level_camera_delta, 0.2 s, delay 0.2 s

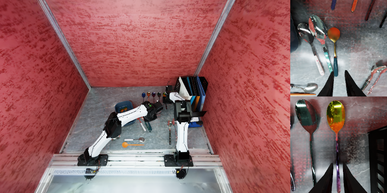R 227 881 656, -1 93 36, 100 1 0, 22. L 47 821 428, 4 98 21, 95 -10 30, 23. Camera 901, 1 77 64, 100 -1 0

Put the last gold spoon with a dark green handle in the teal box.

R498488496498500500499 L488525494495499511499
